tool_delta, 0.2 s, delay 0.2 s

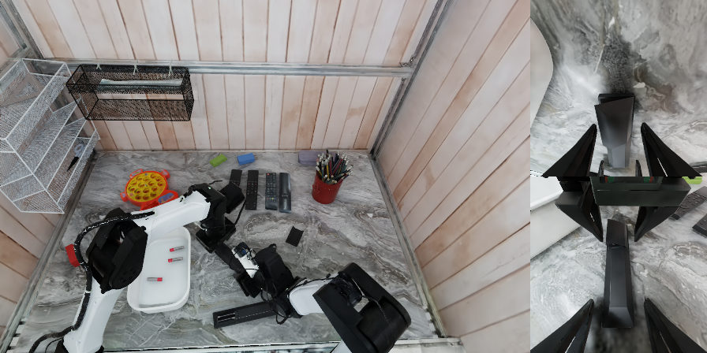R -34 859 353, -57 64 52, 67 0 74, 66. L -119 856 431, 0 100 0, 68 0 74, 59. Camera 879, 3 77 64, 100 -3 0

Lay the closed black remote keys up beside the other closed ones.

R500500500500500500501 L501506457488500499501
